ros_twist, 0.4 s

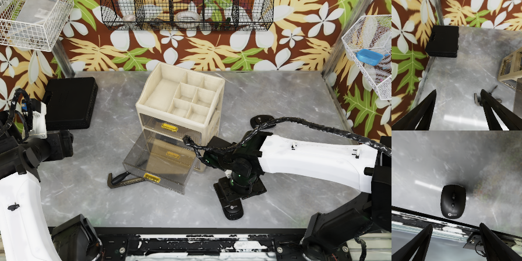R 124 -102 76, -1 -2 -100, 34 -94 1, 79. L 231 388 211, 76 10 -65, 13 -99 -1, 79. Camera -149 17 761, 60 0 -80, 0 -100 0

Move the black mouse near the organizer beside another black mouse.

right_twist: {linear: {x: -0.002, y: 0.019, z: -0.069}, angular: {x: 0.00, y: 0.01, z: -0.20}}
right_gripper: {position: 0.080}
left_twist: {linear: {x: 0.002, y: 0.000, z: 0.003}, angular: {x: 0.00, y: -0.01, z: 0.00}}
left_gripper: {position: 0.080}
